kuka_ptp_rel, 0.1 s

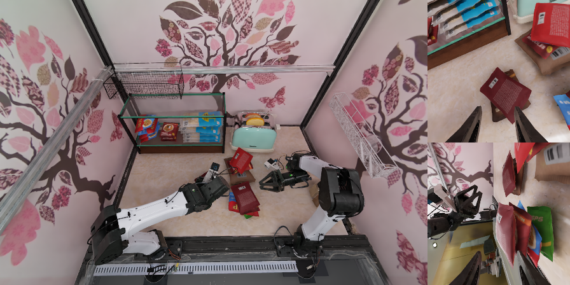R joints -4 100 58 -83 -71 -35, 226 -161 151, -12 96 -27, 3 -27 -96, 47. L joints -61 75 55 -40 -39 -27, 240 90 167, 74 -4 -67, -28 -92 -26, 42. Camera -123 61 883, 64 0 -77, -2 -100 -1

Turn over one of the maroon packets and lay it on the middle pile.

R: PTP_REL {A1 -0.02, A2 -0.07, A3 -0.07, A4 0.21, A5 0.02, A6 0.37}
R: GRIP(46.9)
L: PTP_REL {A1 -2.24, A2 2.22, A3 2.28, A4 -2.02, A5 0.07, A6 -4.72}
L: GRIP(41.9)
